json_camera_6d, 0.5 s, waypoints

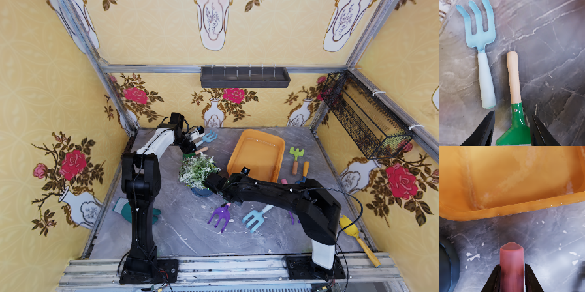R 72 206 781, 19 20 96, 85 46 -26, 24. L -143 8 916, 33 30 90, 57 70 -44, 36. Camera 796, 0 -64 -77
{"right": {"position": [0.072, 0.206, 0.781], "rotation": [0.494, -0.865, 0.083, 0.848, 0.459, -0.265], "gripper": 0.024}, "left": {"position": [-0.143, 0.008, 0.916], "rotation": [0.754, -0.654, -0.059, 0.569, 0.696, -0.438], "gripper": 0.036}}

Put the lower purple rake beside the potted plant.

{"right": {"position": [0.073, 0.227, 0.805], "rotation": [0.497, -0.864, 0.081, 0.844, 0.460, -0.276], "gripper": 0.012}, "left": {"position": [-0.143, 0.008, 0.916], "rotation": [0.754, -0.654, -0.060, 0.569, 0.696, -0.438], "gripper": 0.036}}
